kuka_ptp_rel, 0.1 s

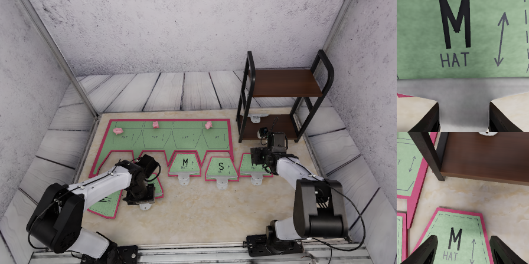R joints -5 81 40 -10 -5 -6, 358 -325 79, 64 3 -77, 4 -100 0, 63. L joints -31 88 48 -54 1 -32, 194 189 32, -5 3 -100, 2 -100 -3, 50. Camera -135 -36 892, 62 -2 -79, -7 -100 -3

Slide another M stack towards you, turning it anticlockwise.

R: PTP_REL {A1 1.59, A2 -1.82, A3 -1.31, A4 -0.57, A5 -0.64, A6 -0.86}
R: GRIP(63.6)
L: PTP_REL {A1 -0.70, A2 -0.10, A3 -0.01, A4 0.06, A5 0.26, A6 -3.64}
L: GRIP(34.7)
